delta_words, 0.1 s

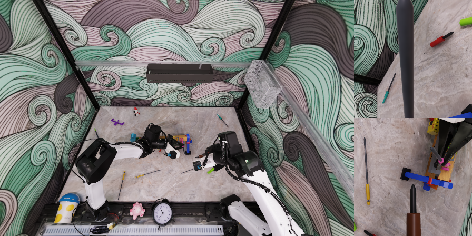R 136 656 331, -43 78 46, -30 -60 74, 10. L 34 748 438, 95 30 8, -22 84 -50, 9. Camera 896, 1 76 65, 100 -1 0

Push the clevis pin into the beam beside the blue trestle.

R right 11 up 15 away 11 cw 6 tipleft 1 close 10 L right 0 close 9
